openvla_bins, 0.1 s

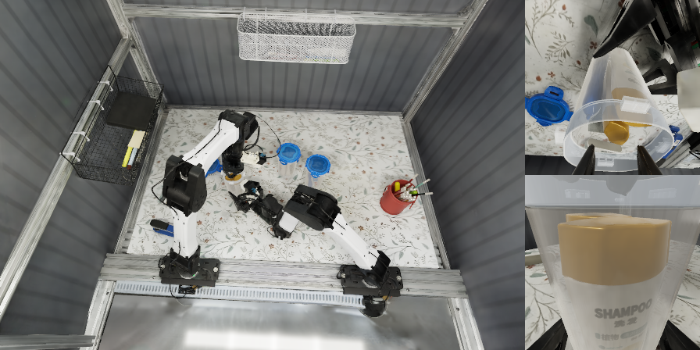R -95 50 1083, -72 -59 38, 70 -62 35, 71. L -115 -13 995, -19 56 81, 16 83 -54, 36. Camera 1001, -1 -50 -86

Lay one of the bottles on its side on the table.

128 128 128 128 128 128 80 128 128 128 128 128 128 91
